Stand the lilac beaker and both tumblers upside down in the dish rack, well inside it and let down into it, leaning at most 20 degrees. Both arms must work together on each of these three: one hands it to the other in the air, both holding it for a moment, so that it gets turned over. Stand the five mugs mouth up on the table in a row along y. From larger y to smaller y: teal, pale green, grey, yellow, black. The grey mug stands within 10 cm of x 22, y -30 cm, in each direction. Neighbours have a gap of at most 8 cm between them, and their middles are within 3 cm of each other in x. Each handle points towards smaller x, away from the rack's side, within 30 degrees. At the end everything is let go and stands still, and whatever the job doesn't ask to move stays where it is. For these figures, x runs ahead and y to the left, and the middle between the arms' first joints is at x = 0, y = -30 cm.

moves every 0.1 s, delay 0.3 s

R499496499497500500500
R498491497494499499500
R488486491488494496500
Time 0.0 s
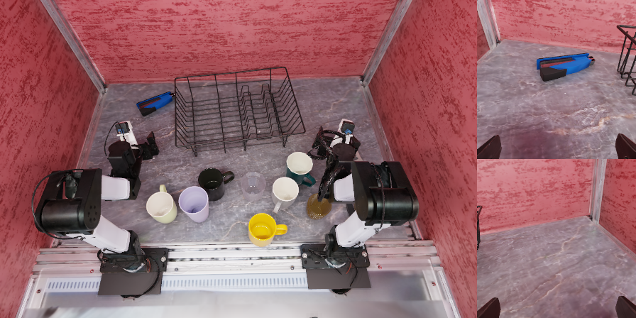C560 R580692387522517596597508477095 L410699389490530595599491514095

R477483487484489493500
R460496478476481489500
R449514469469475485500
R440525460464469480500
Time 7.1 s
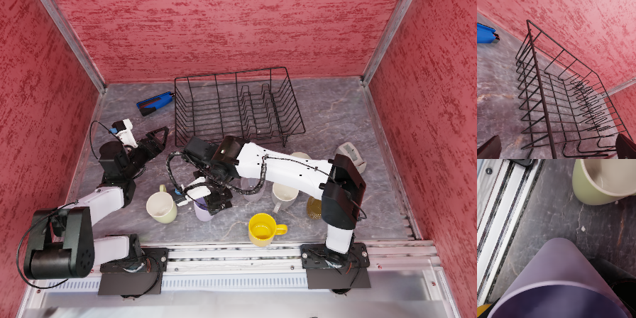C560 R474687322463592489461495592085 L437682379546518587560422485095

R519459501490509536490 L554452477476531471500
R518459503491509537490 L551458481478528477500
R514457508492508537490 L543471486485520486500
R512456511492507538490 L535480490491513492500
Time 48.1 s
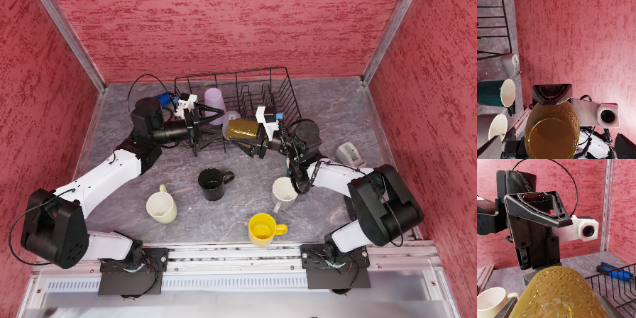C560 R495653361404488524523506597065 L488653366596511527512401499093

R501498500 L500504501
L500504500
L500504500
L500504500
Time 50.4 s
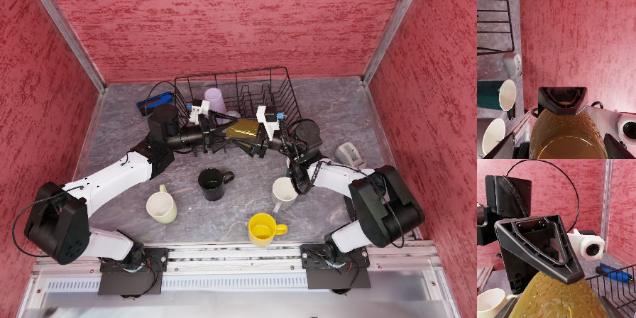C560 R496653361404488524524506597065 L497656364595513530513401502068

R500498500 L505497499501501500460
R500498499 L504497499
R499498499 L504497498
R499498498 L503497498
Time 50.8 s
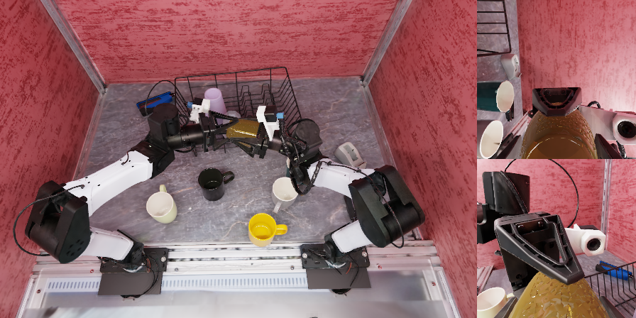C560 R496653361404488525524507597065 L497655365595512530513401501060

R499499498 L503498498
R498499498 L503498498
R498499498 L503498498
R498499498 L502498498
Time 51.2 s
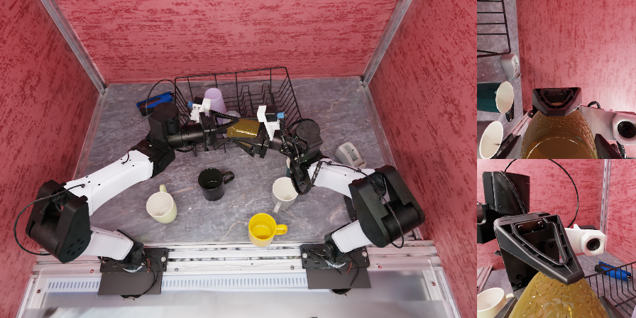C560 R496653362404488525524506597065 L497655365595512530513401500060

R498499498 L502498498
R501500497 L502499498
R504500497 L503499498
R505500496 L502498498
R506500496 L502498498
R506501496 L500499499
R504501496
R502501496
R502501496 L498499500
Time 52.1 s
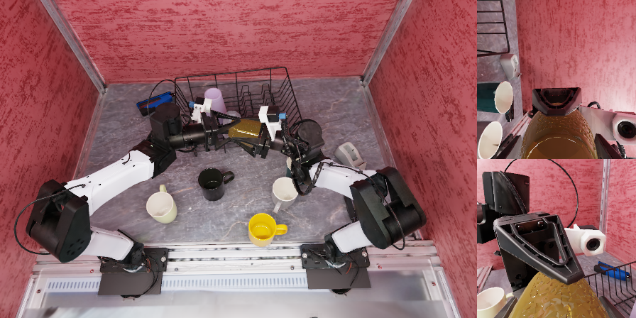C560 R497653361404488525525506597065 L499655364595513529513401500060

R502501496 L498499500
R502501496 L498499500
R502501497 L498499500
R502500497 L498498500
R501500498 L499498499
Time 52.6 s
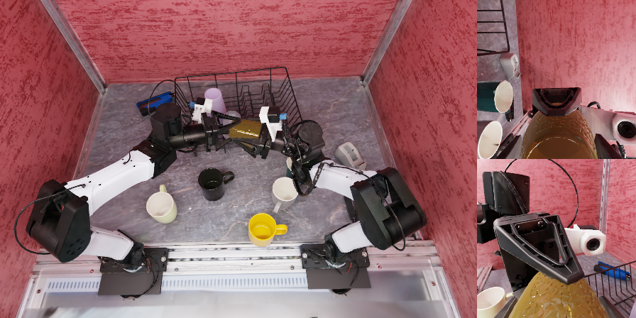C560 R498653361404488526525506597065 L499655364595513529513401500060

L499498499
L499498500
L499498500
L499499500
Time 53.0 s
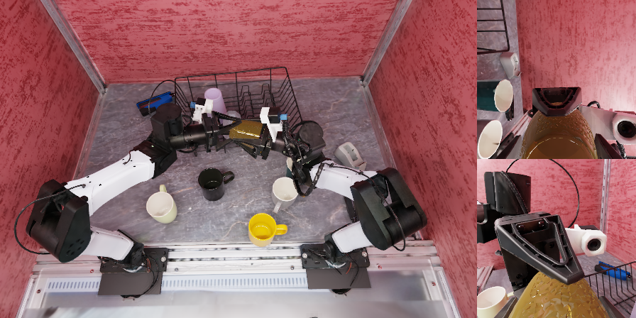C560 R498653360404487525524506597065 L499655364595513529513401500060

L499499501
L499499501
L499499501
L499499501
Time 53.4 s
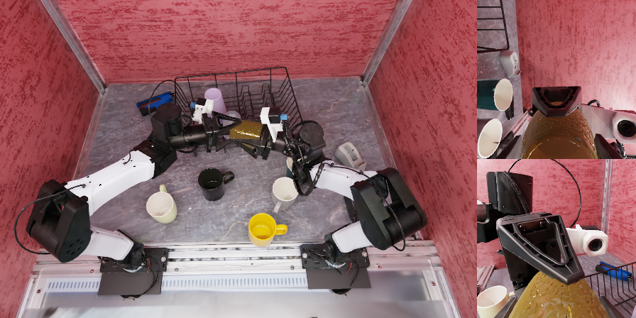C560 R498653360404487524523506597065 L499655363595513528513401500060

L499499501
L499499501
L499499501
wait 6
R500500500500500500531
R500500500500500500531
R500501500500500500526
R499504501
R499506502497500499500 L502501498
R499506502497500499500 L501501498
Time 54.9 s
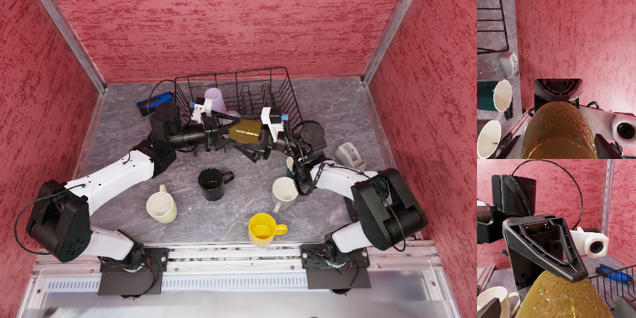C560 R498652360404486523523504597094 L499655364595512529512401501060

R506507499497499499500 L501501498
R513507496498499499500 L501501498
R525510491496498498500 L501501498
R533507486496497499500
R538510482489497499500
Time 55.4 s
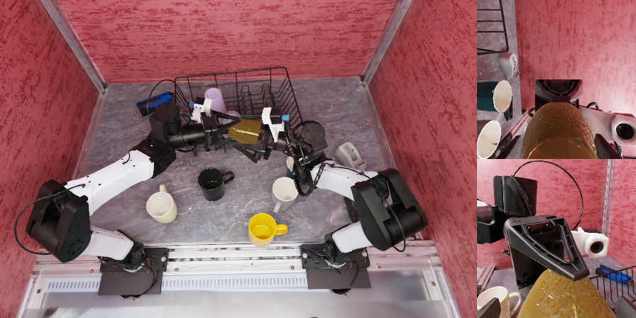C560 R499653360404487523523505597094 L498655364595512529512401501060

R539516480481497498500
R537524480470499498500 L492507504500499505490
R534531482461501497500 L485513507499499510490
R523536484453504496500 L475523513497497522490
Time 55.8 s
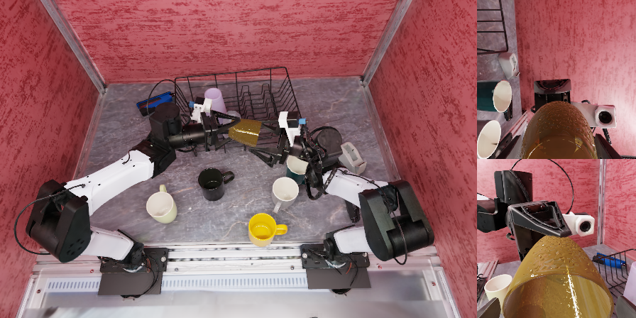C560 R511656358404490526525511596094 L498655364595512529512401500060

R514539486448506495500 L467529521497495532490
R507540485445509494500 L462530525498494542490
R506537486445512493500 L458539527498493550490
R507532487446515491500 L455549531496491555490
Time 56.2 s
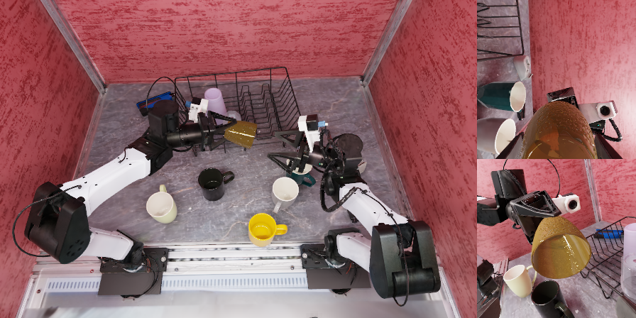C560 R523660353405500532530536588094 L494658367592523531524403501060

R506531485447517489500 L451555534495489557490
R507530484449519487500 L450554536496488556490
R509530483451521485500 L450548539499488555490
R511528483454523484500 L454551540501488552490
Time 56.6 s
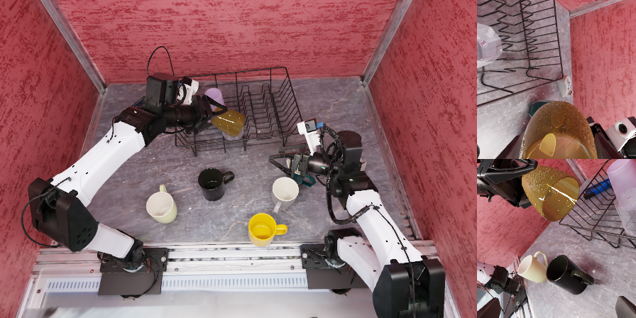C560 R524667350410523537542569559094 L485658378574554541560420498060

R513525483456525482500 L457555540502488550490
R513525484459526481500 L464562535500489545490
R514524485461528479500 L470563533500490540490
R515523485465529477500 L478558526500493530490
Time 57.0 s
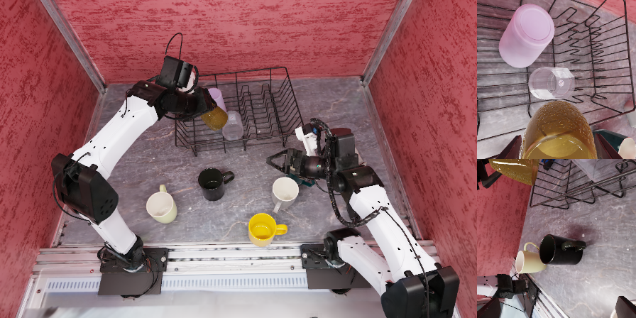C560 R525673346422551536559579517094 L473668392535579550590456505060

R515521485468529476500 L484551519500495522490
R516519486473529475500 L491541512500497513490
R516517486476529474500 L494540504499498508490
R516516486480528473500 L495539498497498507490
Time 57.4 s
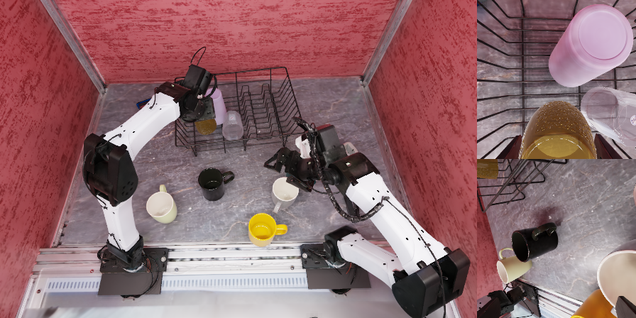C560 R526679341442576528573564476094 L466686401504586551599489511060

R515514487483527473500 L495538496495498506490
R515513487487525473500 L495531497495498506490
R514512488490523473500 L494528497495498505490
R513510489493520474500 L494527495495498506490
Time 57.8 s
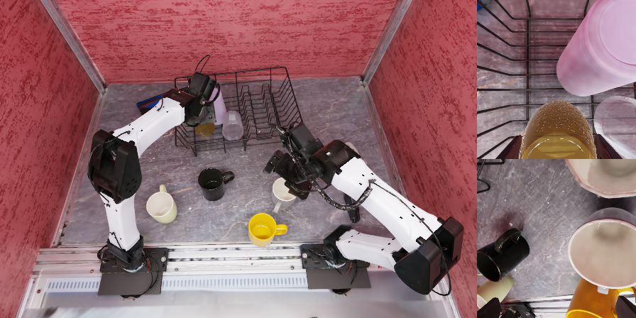C560 R527684337468593519576538447094 L465693403499585553599494512060

R512509490495517475500 L493527494495498506490
R511507492497514479500 L493526494495498506490
R510506493498511482500 L493526494495498506490
R510507495498507486500 L493524494495498506490
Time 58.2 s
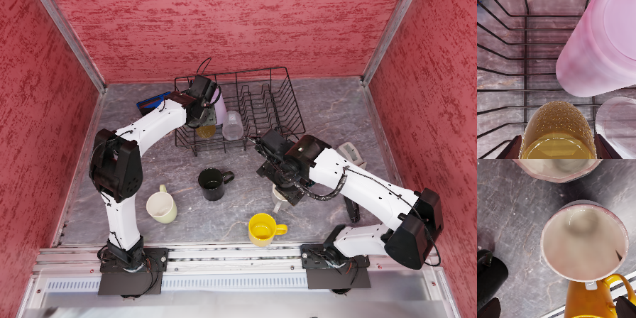C560 R527688334492599514571515431094 L465695403499585553599494512060

R509508495498503488500 L494523494495498506490
R510505496499501490500 L494522494495498505490
R510502496499500492500 L494522494495498505490
R510501496499500492500 L494522494494498505490
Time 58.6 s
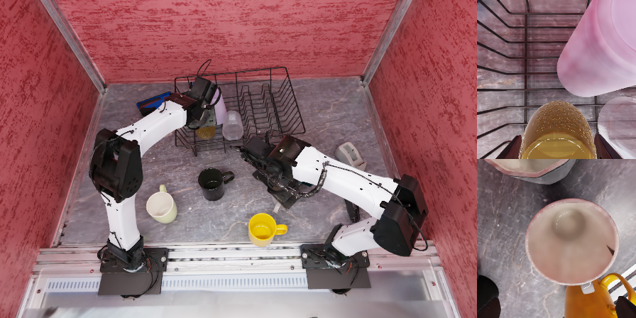C560 R526691332505599512565506424094 L465697403498585553599494512060

R510502496498500492500 L494522494494498505490
R510502496498500492500 L494519494495498505490
R510501496498499492500 L495513494496499504490
R509500496499499494500 L496506495497499502490
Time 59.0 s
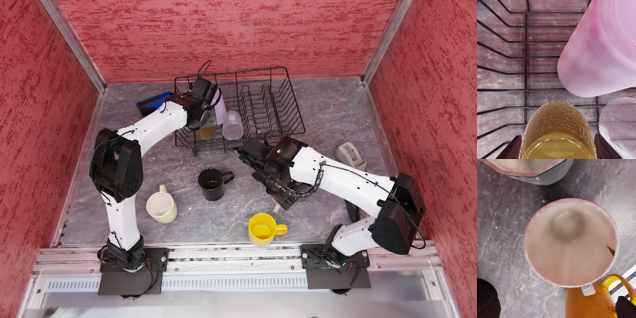C560 R526692332506599512564505424094 L465698403498585552599495512060

R507499497499500496500 L498501498
R504498499
R502498500
hold
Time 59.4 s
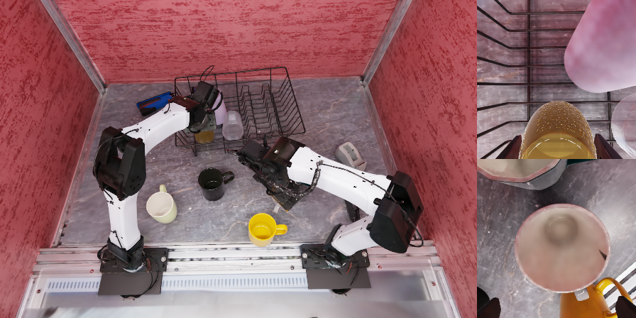C560 R528693332511599511565501424094 L464702402494587549599499513060

L500499502
L500498502
L500498502
L501498502
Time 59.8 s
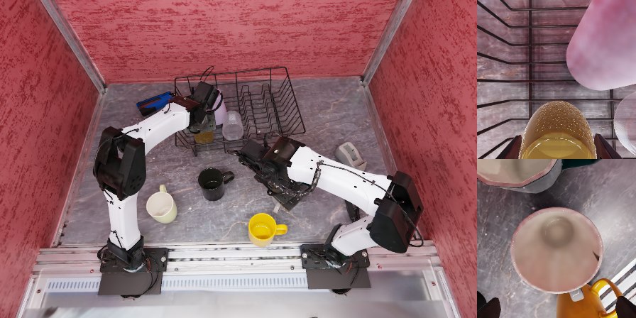C560 R529692331513599511565500424094 L464703401494587548599500513060

L501498502
L501498501
L501498501
L501499501
L501499501
L501499501
L501499501
L501499501
L501499501
L501499501
L501500501
L501502501
L501503501
L501504501
L501505500
L500507499
L500508498
L499509498
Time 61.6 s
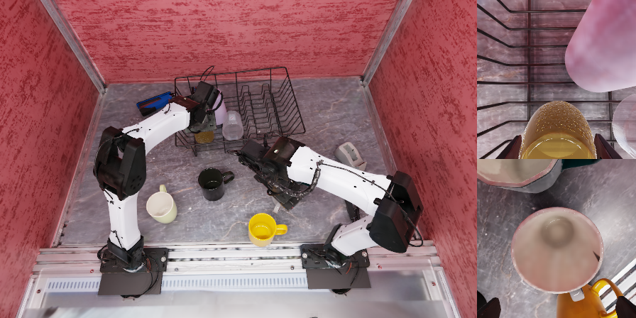C560 R529692331513599511565500424094 L464702402494587549599499513060

L499510497
L498512496
L498512495
L497512495
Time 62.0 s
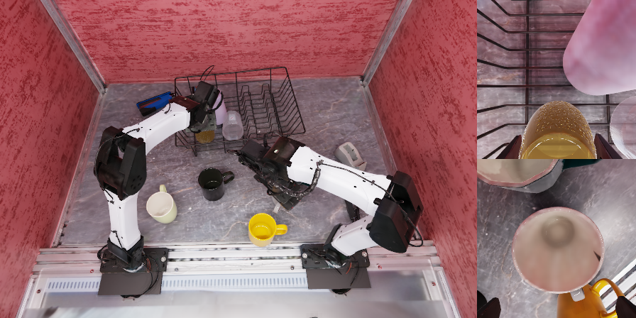C560 R529692331513599511565500424094 L464702403495586550599498513060

L497512494
L497512494497500502490
L497512493497500502490
L496512494497500502490
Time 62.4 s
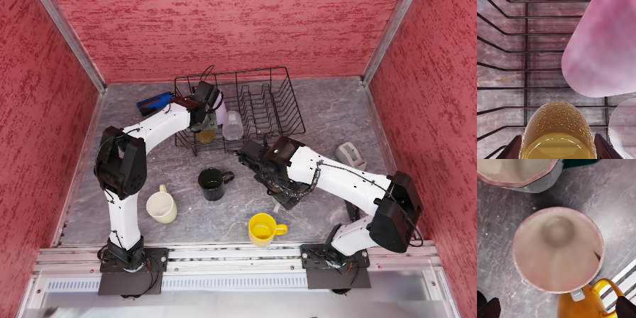C560 R529692331513599511565500424094 L465702403495586551599498513060

L496512494497500502490
L500500500500500500490
L500500500
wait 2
R498508500 L500500500500500500520
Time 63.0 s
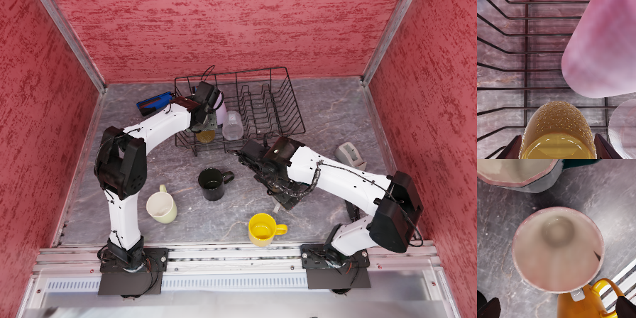C560 R529692331513599511565500424094 L465702403494586551599498513060

R497515501501499501500 L500500500500500500520
R501526505 L500486492499500500518
R508534507501498500500 L499472484498500501500
R514530511 L500459483
R518524515501497499500 L501445486502500499500
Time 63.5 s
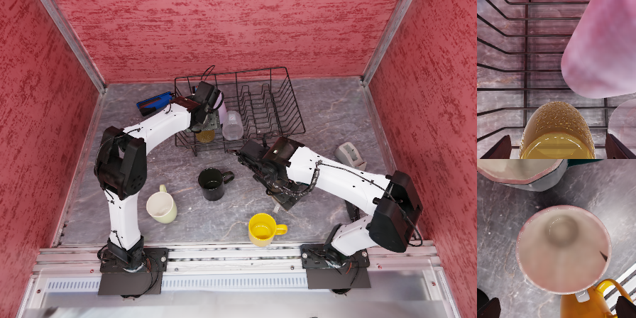C560 R528694332511599511565501424094 L465702403495586551599498513078

R517513515501498500500 L502449490504500498500
R517507511500498499500 L499461491504500498500
R512504505 L497474493
R508503501 L497482495
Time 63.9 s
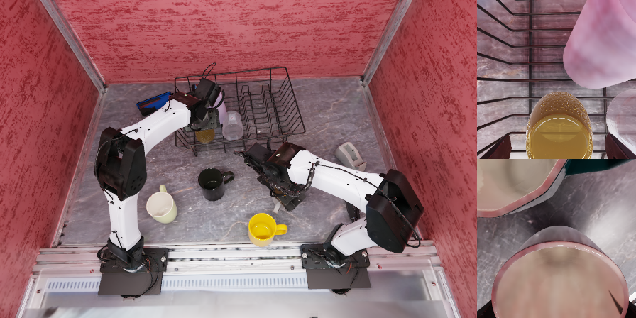C560 R532702335512599511564500423094 L465697401493587548599500513078

R506503498500497499490 L498483496
R505503497500498499490 L498482497
R505503497500499499494 L499482498
R505503498 L500484499503499499500
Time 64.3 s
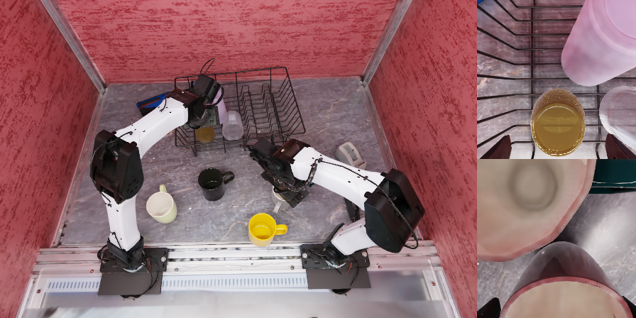C560 R534703338512599511564501423092 L465693400494587549599499513078

R504502498 L501489500
R503500500 L500497501
R502499500501500500481 L500502500
R502500500500500499481 L499503501
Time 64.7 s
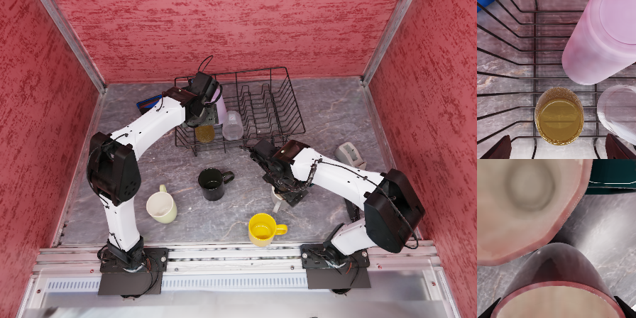C560 R535704337512599510565500424085 L465689399495586551599498514078

R502500500500500499485 L499503501
R502500500500500499485 L500503501
R502500500500500499485 L500503501
R502500500 L500503501
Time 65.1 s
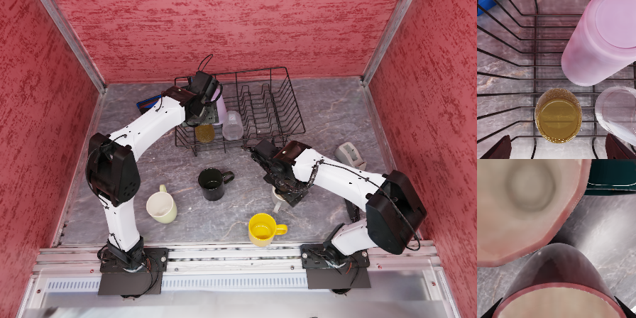C560 R535704337512599511565501424081 L465688399494586551599498514078

R502500500 L500503501
R502500500 L500503501
L500502501
L500502501
L500502500
L500502500
L500502500
L500502500
L500502500
L500502500
L500502500
hold
L500502500
L500502500
hold
hold
L500502500
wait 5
R499493500499499500490
R498485501499497499490
R483480513500489500490
R467475527501481502490
R450481540502473503490
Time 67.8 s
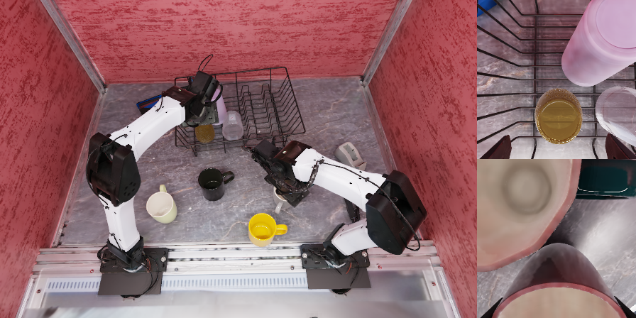C560 R537703336514598510565498424081 L465688399494586551599498514078

R444488545502468503490
R441495545502467503490
R439499545503468504490
R448505537504475506490
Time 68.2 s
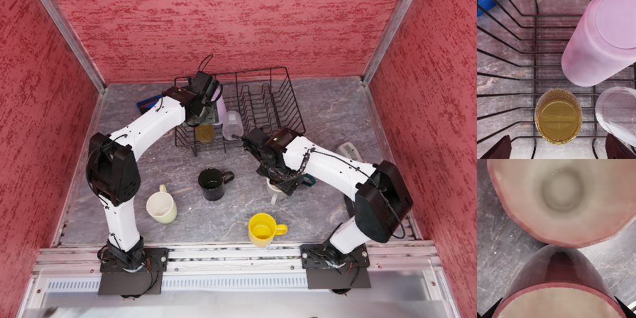C560 R529698344514598511577497436081 L465688399494586551599498514078

R457511529504482506490
R471511516503490506490
R478507509502494506490
R481502507503497506490
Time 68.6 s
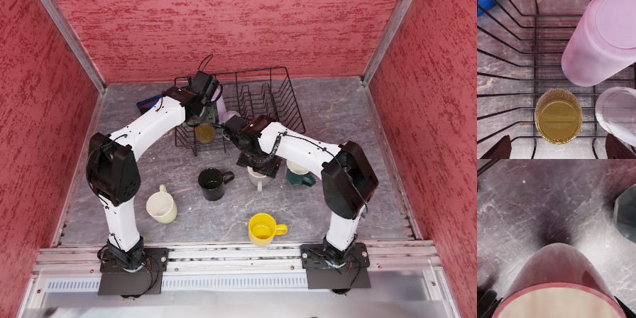C560 R515700356511598514591495458081 L465688399494586551599498514078

R483502504502498506490
R484502503501498505490
R485502503501498505490
R486502502501498505490
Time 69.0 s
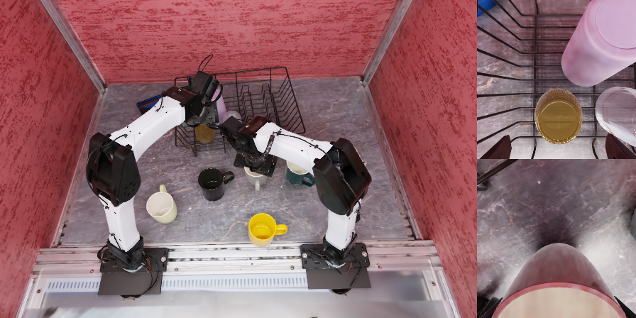C560 R513703358511598515593495463081 L465688399494586551599498514078

R486502502501498505490
R486502502501498505490
R486501502501498505490
R488502501500499504490
R493501501500500503490
R496501500
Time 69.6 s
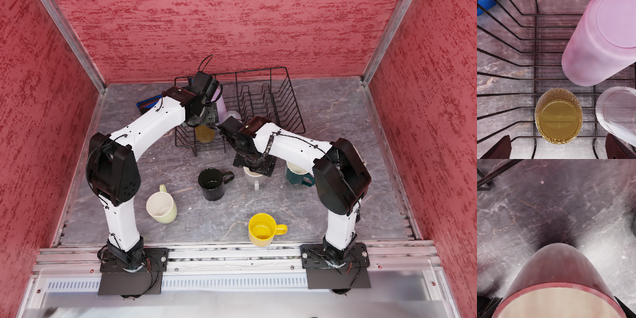C560 R511703358510598516593497464081 L465689399494586551599498514078

R497501500
R498501499
R498501499
R498501499
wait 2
R499501500499500501514 L495494494498496498500
R499501500499500500514 L489487488497492496500
R502493499499500499512 L476484473494481490500
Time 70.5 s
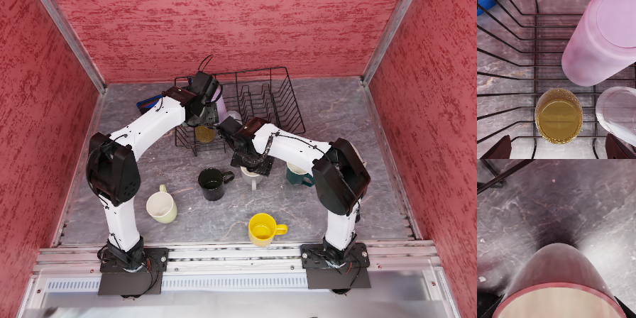C560 R510703359507598517594499465081 L465689399494586551599498514078

R506483498 L465480461493472484500
R509468496499497497500 L451478448493462479516
R513459493497493497500 L443478441493456475516
R519453492496483500500 L442482437492453475508
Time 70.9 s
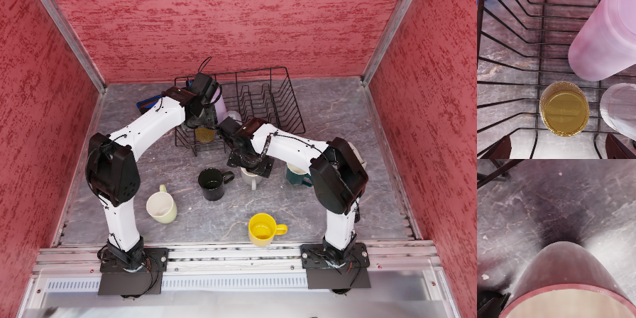C560 R508704359505599515594501465094 L462690395492588547597496523078

R526451492495474502500 L443487435490452474500
R535456493497465506500 L446491435490453475500
R538460496500459509500 L447493434490454476500
R542474494503453510500 L452493439491458478500
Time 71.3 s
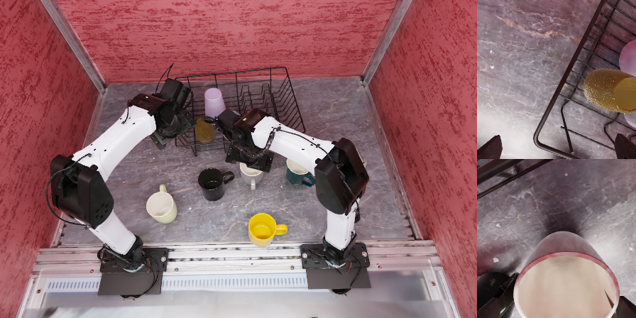C560 R508696358503599512596500473094 L444685378492592538576481562093

R544488491505450510500 L456493444492461480500
R544497490509448510500 L466494457494470485500
R542497492514447511500 L475496466496478488500
R540495494520447511500 L489497478497488492500
